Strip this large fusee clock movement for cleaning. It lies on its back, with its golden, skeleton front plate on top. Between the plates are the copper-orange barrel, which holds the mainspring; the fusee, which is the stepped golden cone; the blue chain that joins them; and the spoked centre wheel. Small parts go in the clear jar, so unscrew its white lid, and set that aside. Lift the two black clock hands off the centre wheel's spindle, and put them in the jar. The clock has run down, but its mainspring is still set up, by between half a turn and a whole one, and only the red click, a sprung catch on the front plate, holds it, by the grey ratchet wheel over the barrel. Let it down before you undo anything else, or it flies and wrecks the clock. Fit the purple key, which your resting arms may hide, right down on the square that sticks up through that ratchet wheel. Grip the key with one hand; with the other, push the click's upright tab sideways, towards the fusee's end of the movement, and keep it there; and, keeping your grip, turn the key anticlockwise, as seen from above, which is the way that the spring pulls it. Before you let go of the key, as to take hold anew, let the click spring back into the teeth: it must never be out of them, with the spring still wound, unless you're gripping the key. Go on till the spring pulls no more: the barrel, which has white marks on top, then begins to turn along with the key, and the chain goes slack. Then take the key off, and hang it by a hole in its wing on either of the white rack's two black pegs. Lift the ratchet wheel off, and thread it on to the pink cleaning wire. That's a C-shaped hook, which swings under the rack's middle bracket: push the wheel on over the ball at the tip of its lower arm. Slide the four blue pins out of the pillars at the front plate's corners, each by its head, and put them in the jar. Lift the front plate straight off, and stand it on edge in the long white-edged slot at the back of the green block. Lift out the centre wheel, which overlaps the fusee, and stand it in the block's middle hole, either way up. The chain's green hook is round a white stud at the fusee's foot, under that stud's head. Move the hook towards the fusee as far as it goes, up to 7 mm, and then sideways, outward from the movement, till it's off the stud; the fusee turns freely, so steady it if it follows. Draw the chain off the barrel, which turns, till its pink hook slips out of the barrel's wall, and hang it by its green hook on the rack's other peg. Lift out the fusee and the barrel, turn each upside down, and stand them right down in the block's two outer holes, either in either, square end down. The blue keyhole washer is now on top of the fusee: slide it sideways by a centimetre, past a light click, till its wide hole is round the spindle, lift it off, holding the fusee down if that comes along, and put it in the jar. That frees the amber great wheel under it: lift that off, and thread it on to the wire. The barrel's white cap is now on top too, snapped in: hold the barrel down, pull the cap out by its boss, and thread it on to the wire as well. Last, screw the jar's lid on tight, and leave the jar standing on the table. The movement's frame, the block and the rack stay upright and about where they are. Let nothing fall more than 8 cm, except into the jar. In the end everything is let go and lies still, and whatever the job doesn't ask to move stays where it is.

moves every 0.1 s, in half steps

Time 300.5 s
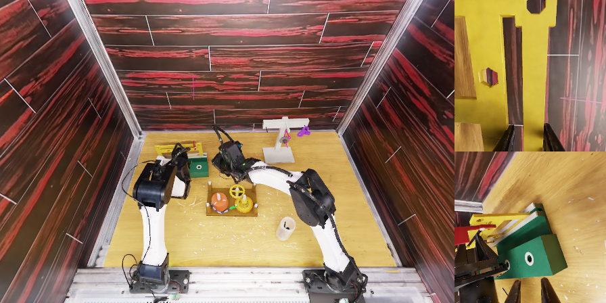C551 R486694392448561560563575478020 L442692415475500597499400500023

R569494484495504479500 L501496467
R576496478493504478500 L500496460
R592498470490504475500 L501496454
R572496478495504479500 L500494464
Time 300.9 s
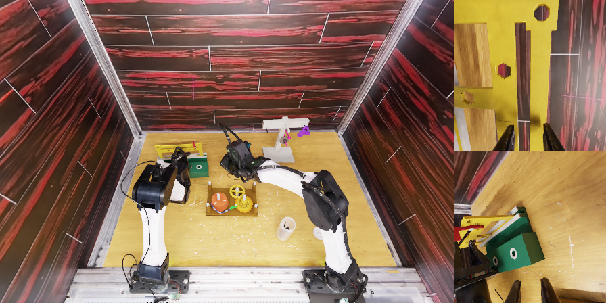C551 R497691389454567559568569475020 L442694410475502597499400502023

R572492478495504479500 L504486466496502503500
R576496474494504477500 L507474465500504504500
R591500468490506472500 L511472461499504506500
R574500477491504478500 L510474471500504504500
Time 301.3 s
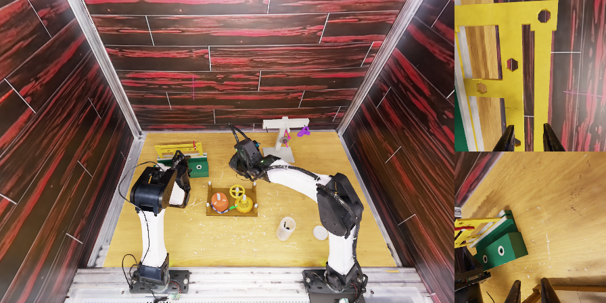C551 R507688385460571558573563472020 L443694405476504597500400505023

R576498478493504478500 L516478472495508509500
R580502471490504475500 L522480471490510515500
R593504462488504471500 L529482465484514519500
R575502473491504478500 L524488474487512516500
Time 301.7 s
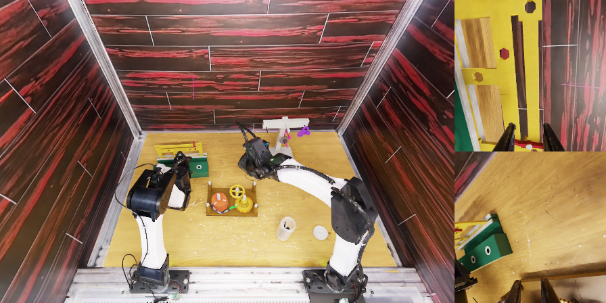C551 R517685381467576557577556469020 L446691402479505598503400506023

R577500472491504478500 L529496474482516518500
R581502469489504477500 L532506473476518521500
R593504462487504473500 L541504467471522526500
R575504471489504477500 L533500474477518522500
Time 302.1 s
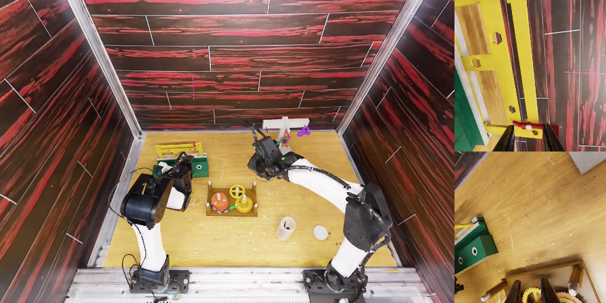C551 R528683377474580555580550465020 L451689399485511598511401512023

R576502469490504475500 L534504473476520521500
R580504467489504474500 L534514468472520524500
R596504462486504470500 L542512463468522527500
R579504469488504476500 L532508469476518521500
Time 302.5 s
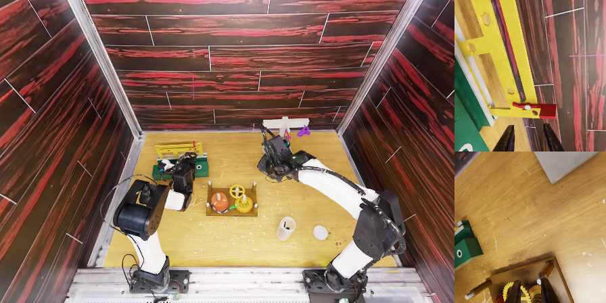C551 R538680373482583553583542462020 L456688396492518598520404519023

R580502467488504476500 L530512468473518522500
R582504463486502475500 L531516466472520524500
R595504459483504471500 L540510462468522527500
R576504465488502476500 L532502469477518522500
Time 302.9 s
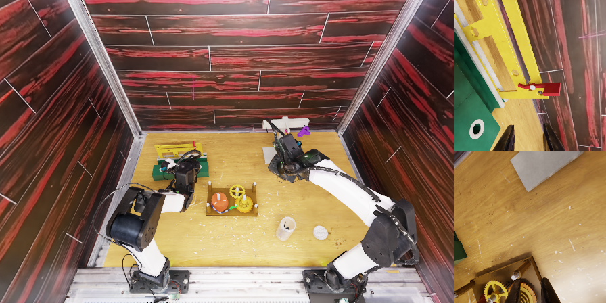C551 R549677370490585551585534459020 L461688392498528596529408527023

R575502462486502475500 L531500471477518522500
R581504461484502474500 L531500471475520523500
R596500457483504471500 L537496467474522525500
R576502465486504475500 L528490472479518519500
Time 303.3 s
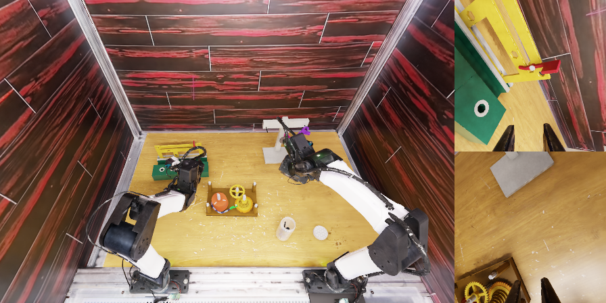C551 R560675365498587549586526456020 L467687389503537593539414533023

R576502460486502475500 L526494471478518520500
R579502460484502474500 L526500466475520523500
R595500454482504473500 L535498462474522525500
R575500462485502477500 L526494466478518520500
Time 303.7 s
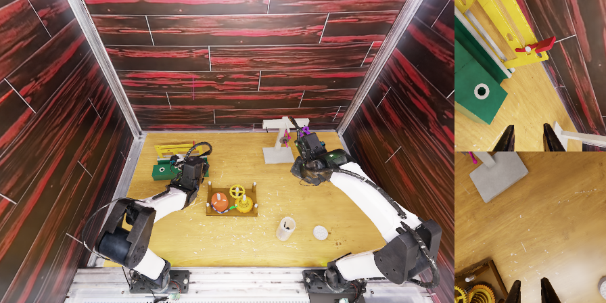C551 R571672361507588546587518453020 L472686386507546589548420537023

R575500460483500476500 L529494461477520522500
R577502459482500473500 L534496456471524526500
R573504463483502476500 L532496460474522525500
R562502467484502478500 L537492454470526527500
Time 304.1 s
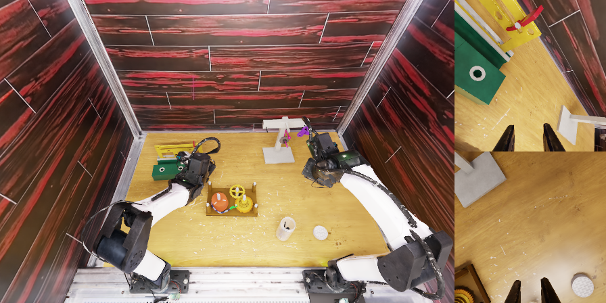C551 R581670357515589543587509452020 L479685383511555583558429539023

R547504470485500481500 L538498448466528532500
R534508477487500486500 L544500440462532535500
R524508483489500490500 L548504437458532537500
R515508488491500491500 L544522432455532540500
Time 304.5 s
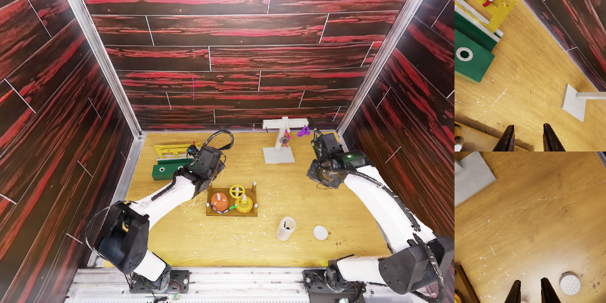C551 R584669355518589541587505451020 L489680379515566574571441538023

R513510488490500493500 L540538431451532542500
R512510490490500493500 L533544427450532544500
R512510490492500494500 L530542428450534544500
R510510494492500494500 L531540431453534543500
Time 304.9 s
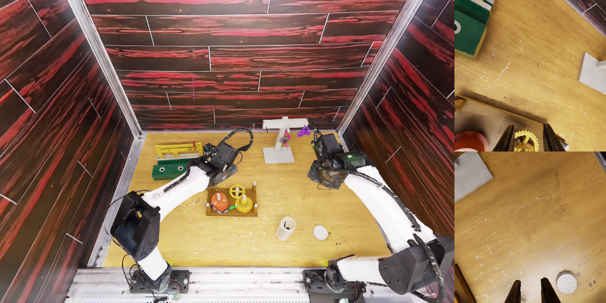C551 R585670355519590540587503452020 L499683373513580558585461534023

R506508496494500495500 L529540430453534543500
R504508497 L524542431454532542500
R502506501 L515542436458528537500
R499504502 L503536441463524533500
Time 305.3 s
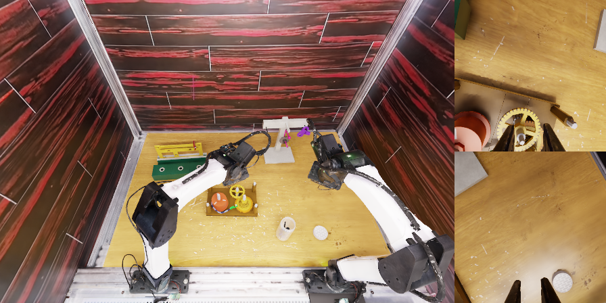C551 R586671354521590538588500452020 L508688367508590543594479526023

L489526452471516526500
L488520458475514523500
L490516463478512520500
L493516465479514519500
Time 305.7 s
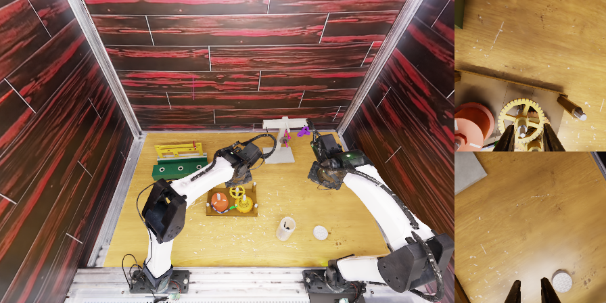C551 R586671354521590538588500452020 L510690365504593535597488522023

L493516465479512519500
L491516464479512519500
L487512469483510516500
L487512469484510514500
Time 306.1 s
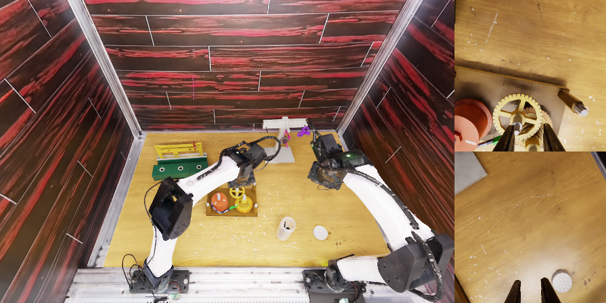C551 R586671354521590538588500452020 L512692363501595531598493519023

L487512469483510516500
L487508473485508512500
L484508474486506511500
L480506474487504512500
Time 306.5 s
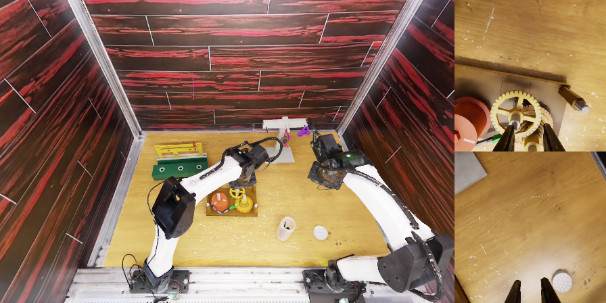C551 R586671354521590538588500452020 L513693362500596529598495517023

L479502476488504510500
L480502478490504511500
L480502478490504511500
L482502482491504509500
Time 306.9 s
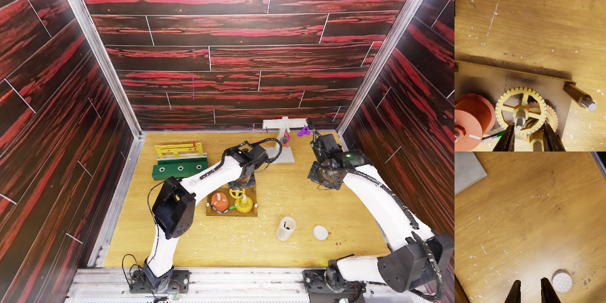C551 R586671354521590537588500452020 L511693361498596526599498516023

L488500487493502505500
L493500492
L496500495
hold
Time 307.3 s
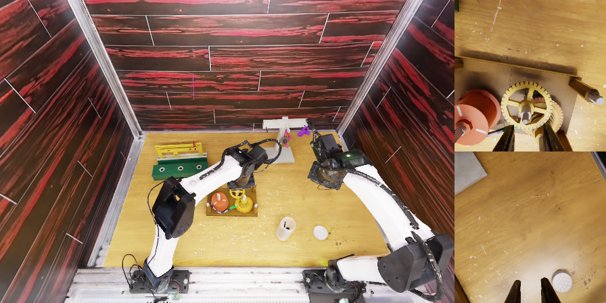C551 R586671354521590538588500452020 L510693359497597524599500515023

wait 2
L498504504
L495506504
L494514504
L492522503501498498500
L493528501
L495526502
L499516506505498496500
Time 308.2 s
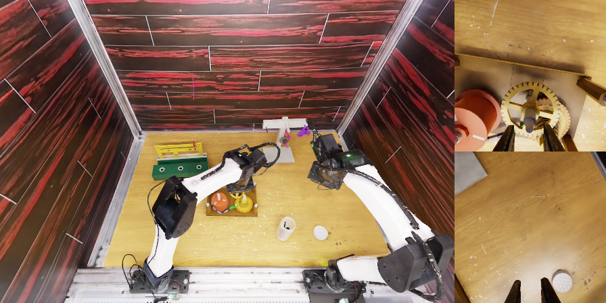C551 R586671354521590538588500452020 L509698358495597523599501515023

L500508509505498496500
L498508508505498496500
L496510507505498496500
L495512504
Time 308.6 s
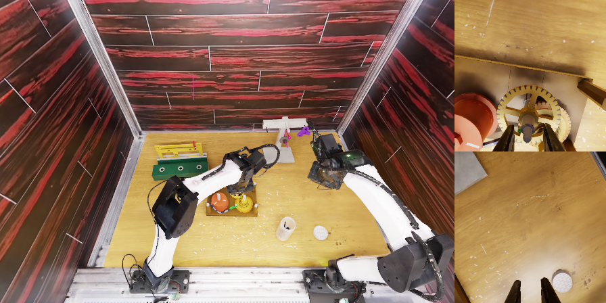C551 R586671354521590538588500452020 L510700358496597523599501515023

L495506504
L498498508
L496496507
L495496504
